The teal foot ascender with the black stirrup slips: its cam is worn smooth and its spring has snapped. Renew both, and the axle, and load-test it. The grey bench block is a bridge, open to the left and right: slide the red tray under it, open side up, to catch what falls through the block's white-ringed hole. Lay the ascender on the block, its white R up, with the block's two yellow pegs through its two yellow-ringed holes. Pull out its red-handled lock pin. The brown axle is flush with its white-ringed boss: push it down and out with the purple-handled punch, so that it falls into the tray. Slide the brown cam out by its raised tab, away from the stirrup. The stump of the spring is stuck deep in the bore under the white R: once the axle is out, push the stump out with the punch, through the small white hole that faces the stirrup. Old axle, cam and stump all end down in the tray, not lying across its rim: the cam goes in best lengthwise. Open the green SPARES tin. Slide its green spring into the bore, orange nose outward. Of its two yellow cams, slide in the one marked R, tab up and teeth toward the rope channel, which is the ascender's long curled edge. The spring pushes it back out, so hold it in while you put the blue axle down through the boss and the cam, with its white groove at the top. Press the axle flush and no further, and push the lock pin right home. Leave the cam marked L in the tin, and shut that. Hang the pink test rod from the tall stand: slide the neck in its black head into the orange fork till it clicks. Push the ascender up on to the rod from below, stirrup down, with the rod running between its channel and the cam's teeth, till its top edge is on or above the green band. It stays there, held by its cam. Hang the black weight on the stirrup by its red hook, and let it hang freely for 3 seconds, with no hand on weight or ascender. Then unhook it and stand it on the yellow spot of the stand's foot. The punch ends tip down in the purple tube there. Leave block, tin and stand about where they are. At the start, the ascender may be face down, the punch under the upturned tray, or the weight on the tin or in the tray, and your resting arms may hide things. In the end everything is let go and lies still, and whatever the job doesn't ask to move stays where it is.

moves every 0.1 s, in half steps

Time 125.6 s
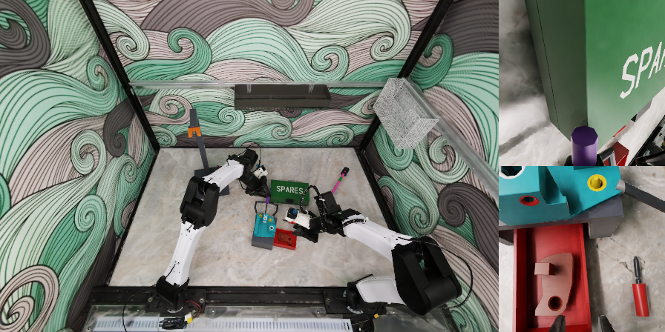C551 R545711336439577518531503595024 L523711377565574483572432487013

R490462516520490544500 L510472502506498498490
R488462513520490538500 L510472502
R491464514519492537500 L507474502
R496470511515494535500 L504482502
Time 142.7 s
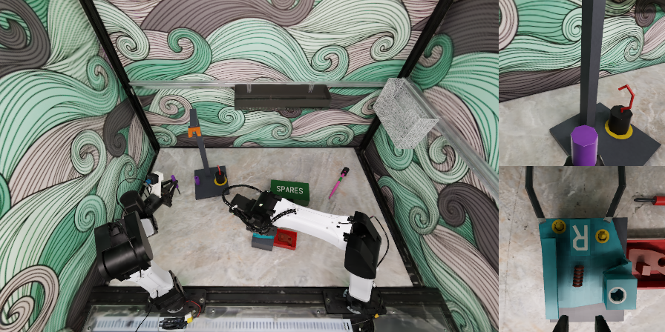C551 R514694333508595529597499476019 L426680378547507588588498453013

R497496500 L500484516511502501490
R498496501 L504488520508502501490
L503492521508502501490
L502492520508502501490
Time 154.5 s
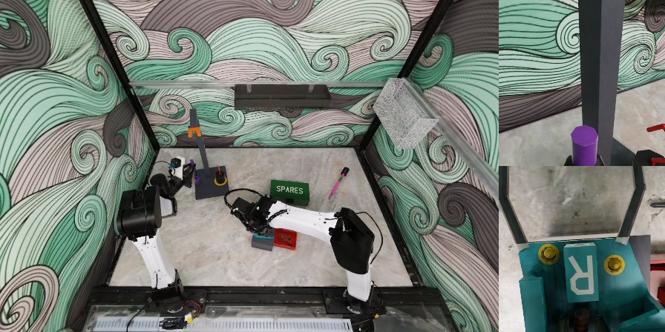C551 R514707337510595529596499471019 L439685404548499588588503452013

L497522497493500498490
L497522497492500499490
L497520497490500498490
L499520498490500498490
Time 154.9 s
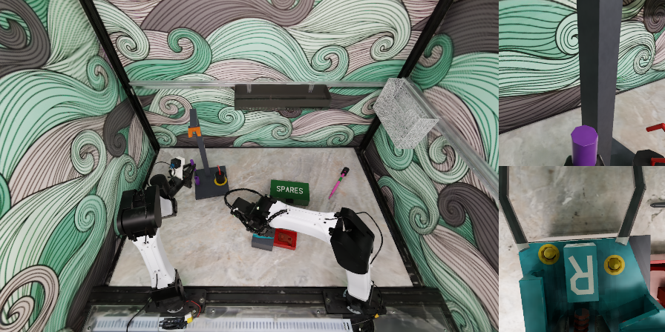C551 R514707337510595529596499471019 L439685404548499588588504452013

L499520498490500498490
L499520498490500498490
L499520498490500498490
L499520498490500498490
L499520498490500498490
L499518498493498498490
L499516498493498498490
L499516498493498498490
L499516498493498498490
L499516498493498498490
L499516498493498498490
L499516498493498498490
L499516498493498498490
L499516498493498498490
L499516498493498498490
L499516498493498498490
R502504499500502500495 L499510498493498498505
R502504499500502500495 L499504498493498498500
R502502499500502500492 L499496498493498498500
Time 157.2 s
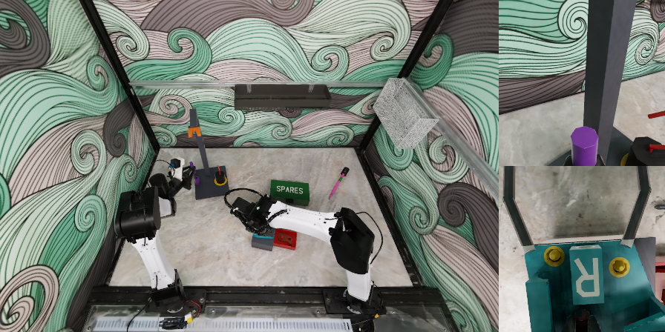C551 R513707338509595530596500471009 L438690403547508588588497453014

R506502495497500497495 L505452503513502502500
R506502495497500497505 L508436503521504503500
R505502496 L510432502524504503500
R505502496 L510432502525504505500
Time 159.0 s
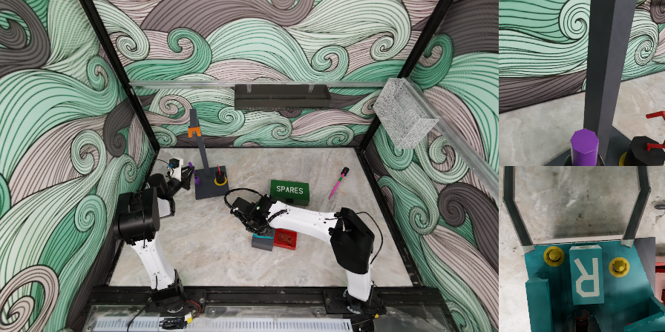C551 R513707338509595530596500471009 L437688402547507588588497453014

L502472506514500504500
L501478507511500504500
L501480507511500504500
L501480507511500504500
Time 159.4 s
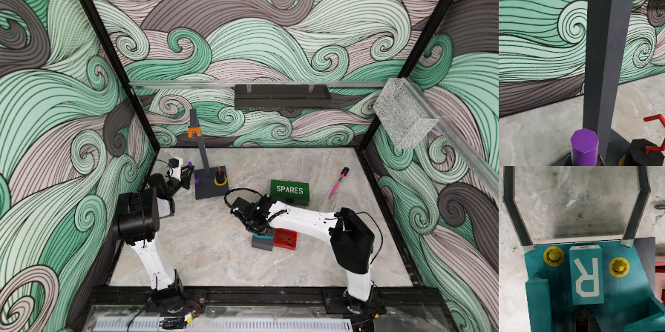C551 R513707338509595530596500471009 L438686402548504588588498452014

L501482507510498505500
L498494507
L492508507
L490514506494494500500
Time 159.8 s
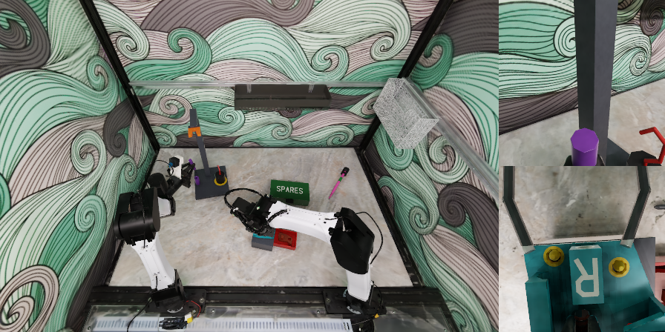C551 R513707338509595530596500471009 L439682403549500587587503451014

L490516506493496498500
L490516504492496499500
L491518502492496499500
L493518501493496498500
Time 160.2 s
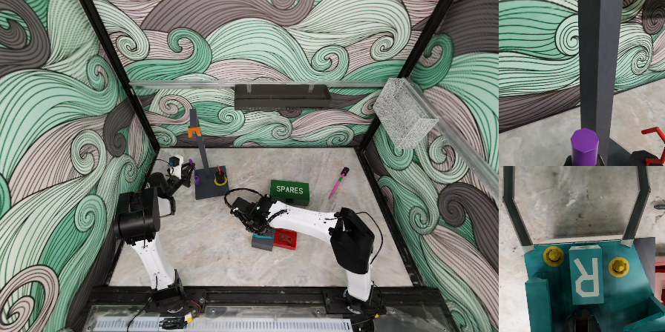C551 R513707338509595530596500471009 L439683403549501587587502451014

L496512501
L497508500
L499508498
L500508497
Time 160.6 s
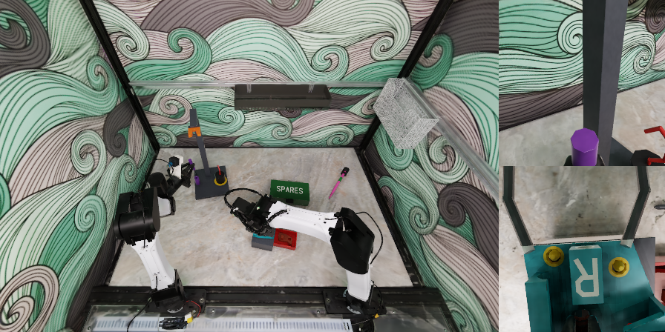C551 R513707338509595530596500471009 L438683403548501588588501452014

L502506499
L502506499
L502506499
L500506497
L500506497
L500506497
L502506499
L502506499
L502506499
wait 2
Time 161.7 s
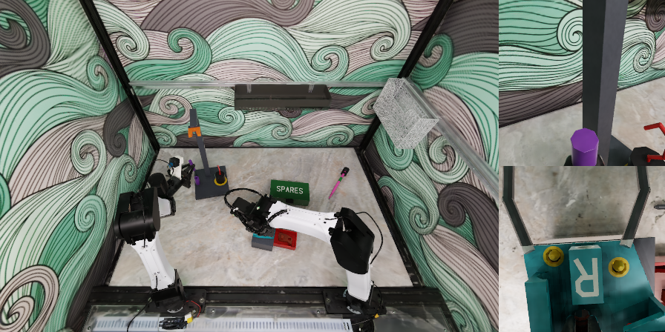C551 R513707338509595530596500471009 L438684403548502588588500452014

hold
hold
hold
R502496499498500501490 L503494500497500503490
R502490499 L505490503494502505490
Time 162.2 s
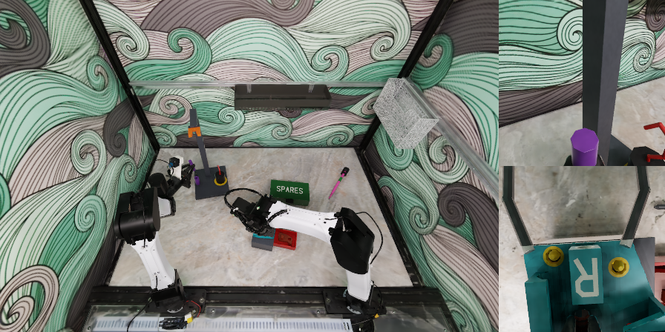C551 R513707338509595530596500471009 L438685403548503588588500452014

R502480499 L505492503490502506490
R502470499 L505486506489500509490
R499450498 L505488506491500508490
R491430502 L505490506491500508490
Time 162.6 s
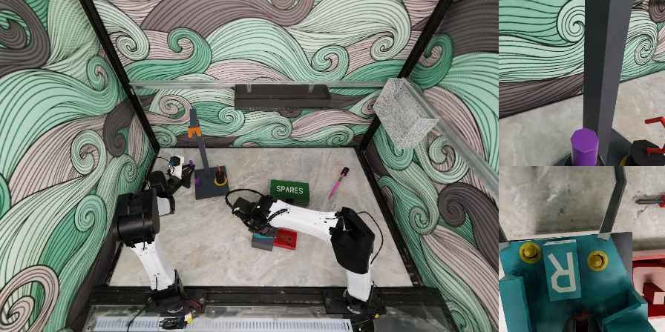C551 R517706336514596525595494470009 L438686403547508588588499453014

R495406510508498509492 L507488505495502507490
R508392512511496512492 L507486505497502505490
R512396514512496514492 L507480505
R539410508515494514492 L505474506504502505490
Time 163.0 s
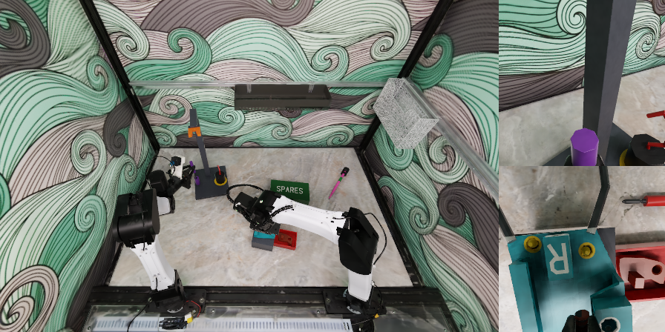C551 R519699335513596523595494471009 L438688403547512587588498453014

R565430501514492509492 L505474506504502505490
R574452496515492508492 L504472505505502503490
R551478503517488514492 L503474503507500502490
R529498509521488518492 L501480502507500502490
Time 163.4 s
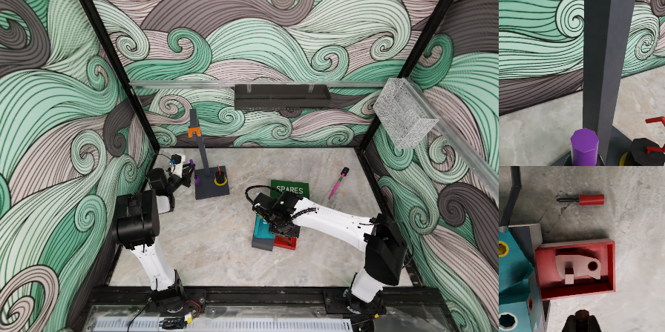C551 R537698329519596519595487472009 L439685404547512587588500452014

R519512515523488520492 L501490502
R503520524524488524492 L501494502
R489522530527488527492 L501494502
R476520537528490529492 L498496501
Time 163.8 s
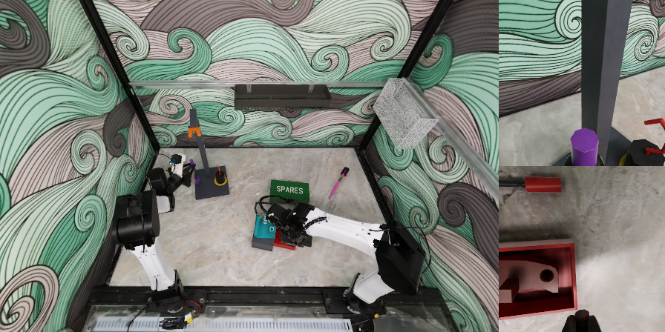C551 R547708325521596517595484474009 L439685404547512587588500452013

R463514540528490529492 L498496501
R454504545528492529492 L498496501
R450498546528492529492
R449488548527494527492
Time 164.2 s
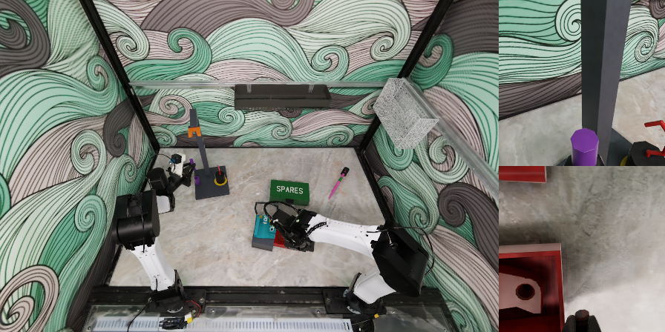C551 R550715324519596518596486476009 L439684404547511587588501452013

R447484546527494527492
R447482546525496526492
R449486545525496523492
R450484543524496521492
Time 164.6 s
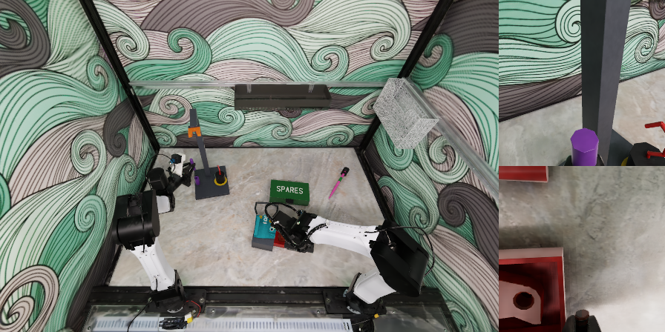C551 R549718324517596520596488476009 L439684404547510588588502452013

R450486543524496521492
R450490543524496521492
R449488545523496520492
R449484545523496520492
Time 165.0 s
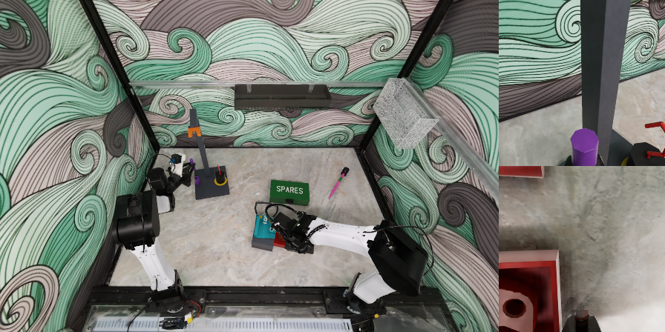C551 R550720324517596520596488476009 L439684404547510588588502452013

R447478546523496520492
R447476546523496523492
R449474545521496521492
R450474543523496520492
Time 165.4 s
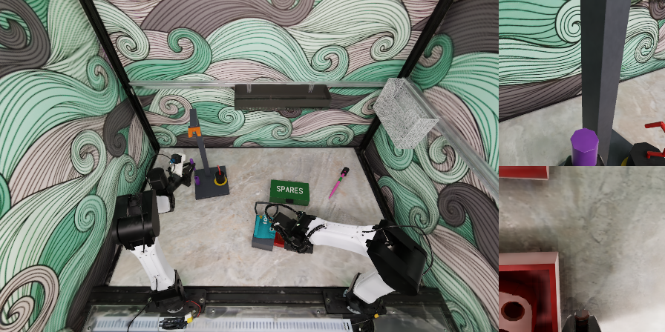C551 R549720325516596521596489476009 L439684404547510588588502452013

R452474542521496518492
R456476538519496518492
R462476533516498515492
R473480524513498512492
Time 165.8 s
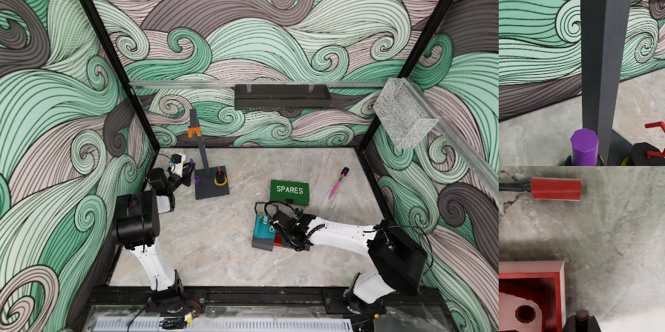C551 R545718328510596527597496477009 L439684404547510588588502452013

R483486514509500508492
R494492505
hold
hold
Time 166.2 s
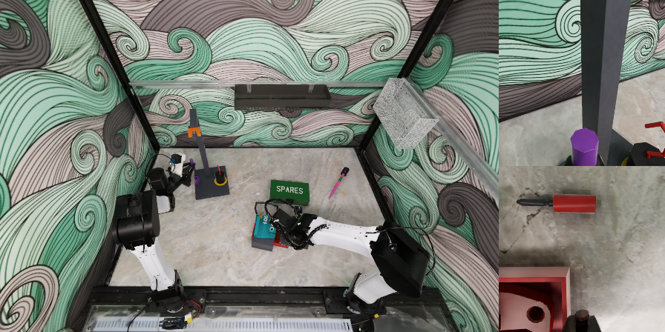C551 R543717330508595530597500477009 L439684404547510588588502452013

hold
R502494496 L500504500
R503488497 L500508500
R503480497 L500510500
R506474495 L500512500
R509478492 L500512500
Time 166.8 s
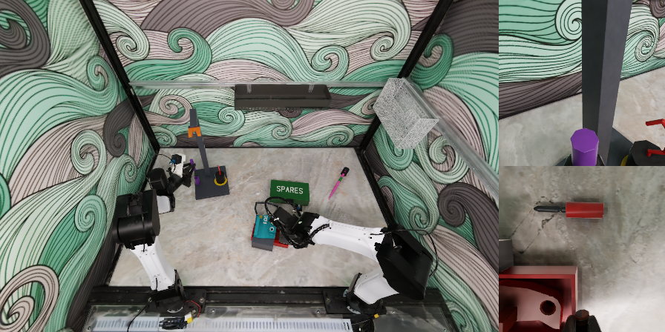C551 R542713331505594532597502477009 L439685404547511587588501452013

R515486490495500494492 L499512498
R516496488493500492492 L500512497
R516502488493500492492 L500514497
R506504492494500500492 L500516497
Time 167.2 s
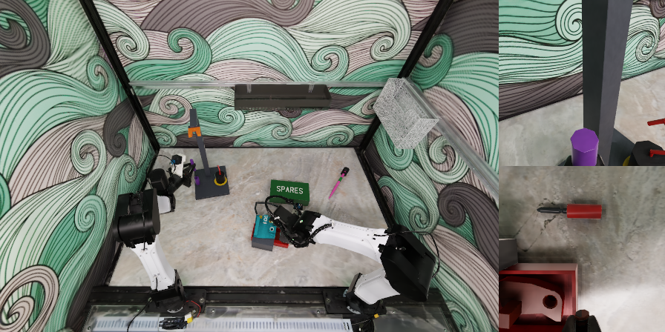C551 R542712331506595532597502477009 L439685404547510588588502452013

R495504497497500505492 L500518497
R483504502499500514492 L500518494
R471506504500498521492 L500518494
R479508500499500517492 L500518494
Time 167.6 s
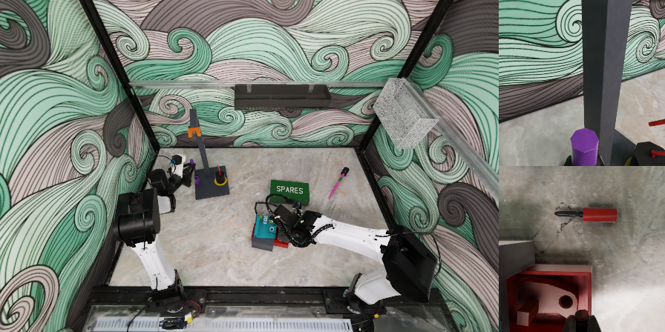C551 R539710332499594535597509478009 L439685405547509588588503452013

R485512498496500514492 L500518494
R490518495494500511492 L500518494
R498520491494500508492 L500518494494500500490
R504520489493500504492 L500518494493500498490
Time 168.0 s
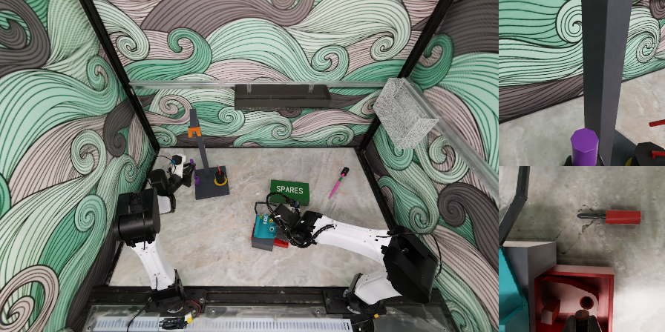C551 R535710333493593536596515478009 L439685405547509588588503452013

R508526488493500501492 L502518493493500498490
R508528488493500501492 L502518493493500498490
R511534488492500499492 L502518496493500498490
R511538488493500498492 L500518497493500498490
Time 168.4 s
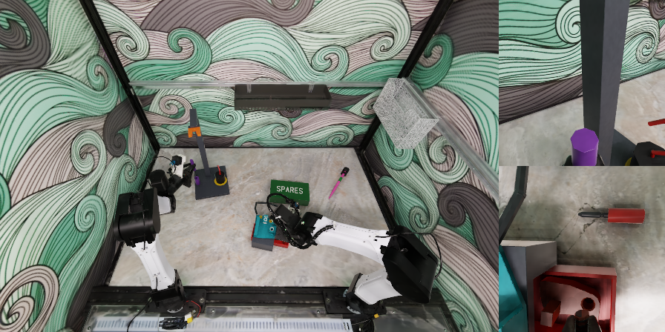C551 R535711333492593536596517479009 L439685404547508588588503453013

R511538488493502498492 L500518497493500498490
R512540487492502497492 L500518497493500498490
R514542488492502497492 L502518496493500498490
R514540488490502495492 L500516497493500498490
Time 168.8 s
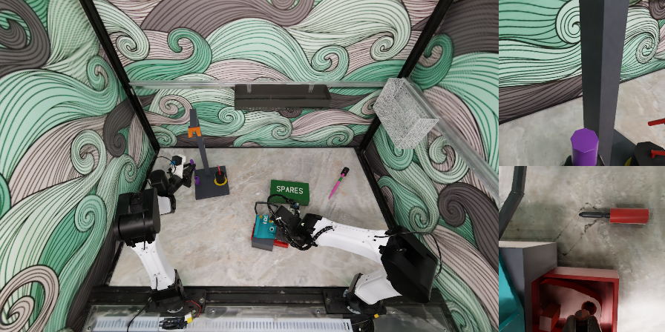C551 R535712334491592537596518479009 L439685404547508588588504453013

R514538488490502495492 L500516497493500498490
R514532488490502495492 L502516499493500498490
R514530488490502495492 L502516499493502498490
R515530487490502495492 L500516497493500498490
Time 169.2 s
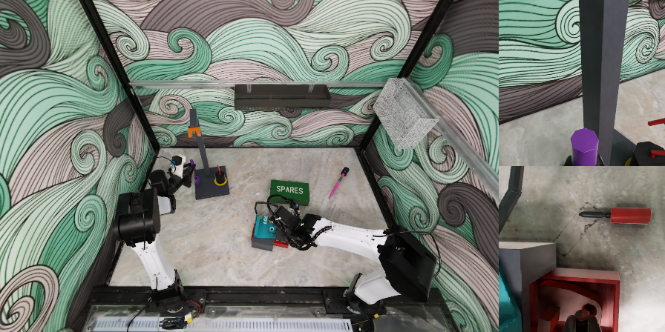C551 R535713334491593537596518479009 L439685404547508588588504453013

R515530487490502495492 L500516497493500498490
R514526488490500495492 L503516497493502498490
R509516492493500498492 L502516499493500498490
R505506496 L502514499493500498490
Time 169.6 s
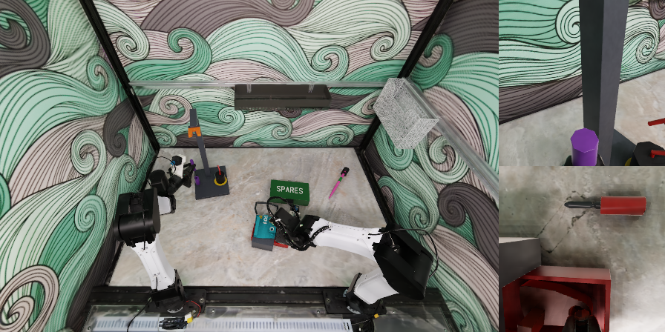C551 R536717332493594533596515478009 L439685404547508588588504453013

R503504497 L502514499493502498490
L500512497
L502512499
L503512497
L503512497
L502512499
L503512497
L503512497
L504512499
L503512497
L503512497
R500498500502500499514 L502506499
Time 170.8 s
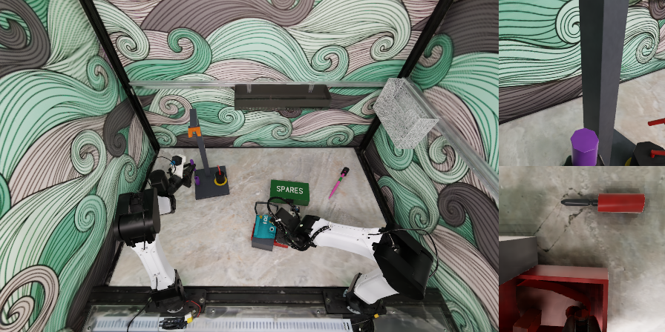C551 R537717332493594533596515478010 L439685404547508588588504453013

R500498500502500499508 L503500497
R500498500502500499505 L502492496
L503484495
L505480493
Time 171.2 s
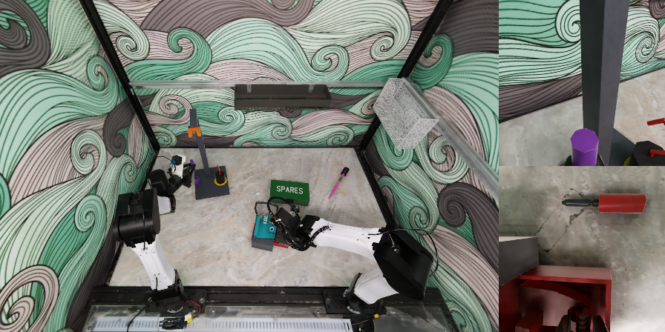C551 R536717332493594533596515478016 L439685404547509588588502452013

L506474495
L505474496
L504476499
L504462499510502502490
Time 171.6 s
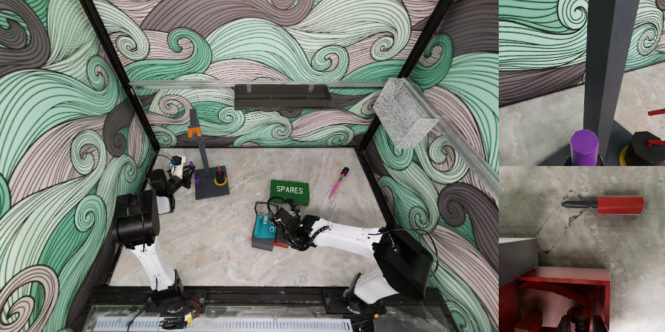C551 R537717332493594533596515478016 L438688403546515587589498454013

L504460499513502502490
R502484499 L503460497513502502490
R500470500 L502462496513502502490
R498448501 L503462495513502502490
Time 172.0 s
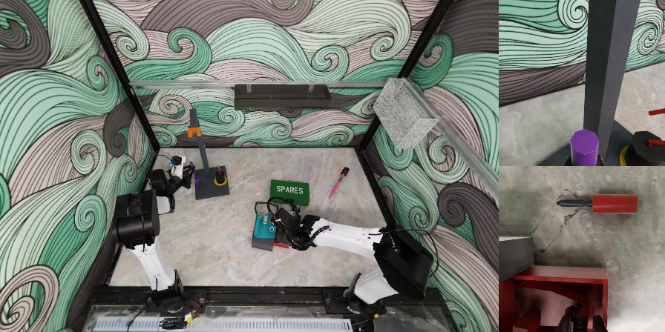C551 R537716332495594532597513477016 L438688403546515588589498454013

R497430503 L503464495513502502490
R501422528509498498537 L503464495513504502490
R509424550513496494537 L503464495513504502490
R514444549513496491519 L506464495513504502490
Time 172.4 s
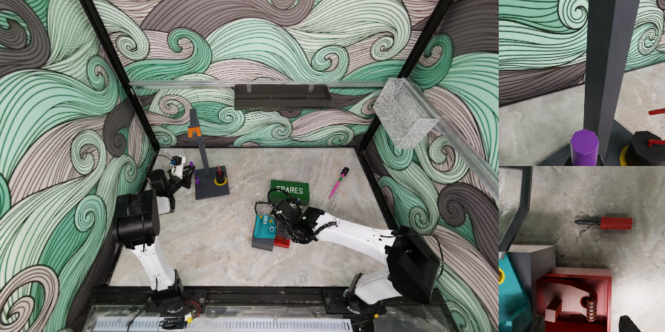C551 R537706336495593536597514478053 L438688403546515588589498454013

R520452559515494487500 L509464495513504502490
R521458567517492483500 L506464495513504502490
R517458571518492484500 L505464496511504501490
R516468579521490482500 L505464496511504501490
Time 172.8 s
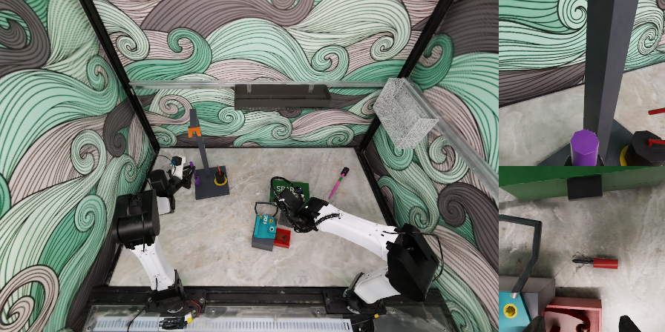C551 R541700345501590543598509480053 L438688403546515588589499454013

R516480573523490480500 L505464496511504501490
R515484575524490482500 L505464496511504501490
R504482565522492489500 L506464498511504501490
R497486561520492493500 L506464498511504501490
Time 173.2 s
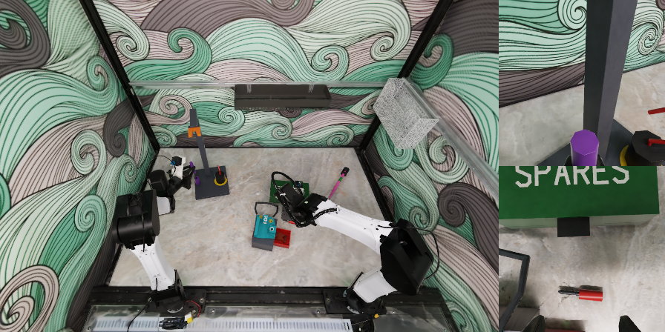C551 R545700352508587549599500484053 L438688403546515588589499454013

R492492555516494497500 L506464498511504501490
R491496550514496498500 L506466498511504501490
R493496546513496499500 L506466498511504501490
R492494542514496501500 L506466498511504501490
